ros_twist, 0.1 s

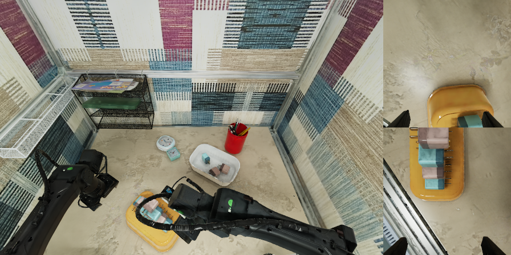R 135 -7 234, 24 36 -90, 83 -55 0, 74. L 247 302 151, 18 0 -98, 82 -55 15, 74. Camera -44 -18 840, 69 -2 -73, -2 -100 1

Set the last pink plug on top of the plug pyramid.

right_twist: {linear: {x: 0.002, y: -0.001, z: -0.004}, angular: {x: 0.00, y: 0.00, z: 0.00}}
right_gripper: {position: 0.075}
left_twist: {linear: {x: 0.000, y: 0.000, z: 0.000}, angular: {x: 0.00, y: 0.00, z: 0.00}}
left_gripper: {position: 0.075}
